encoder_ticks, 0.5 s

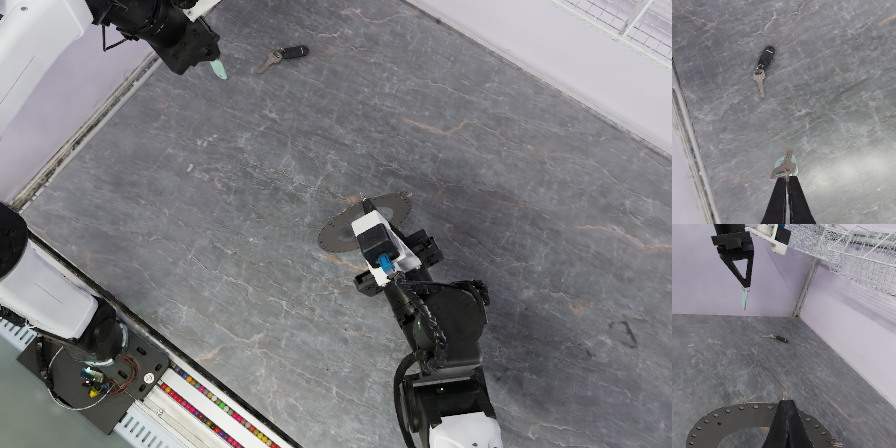R joints 43 103 51 44 -16 -19, 341 78 184, 51 85 -12, 84 -46 29, 2. L joints 16 101 95 -63 13 28, 400 384 185, 38 -12 -92, -26 -97 1, 1. Camera 169 7 769, 22 16 -96, 58 -81 0
2537,3218,2626,2553,1863,1836,2,2231,3198,3132,1327,2193,2372,1

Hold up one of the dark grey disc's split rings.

2497,3291,2564,2782,1800,1712,0,2231,3198,3132,1327,2193,2372,0
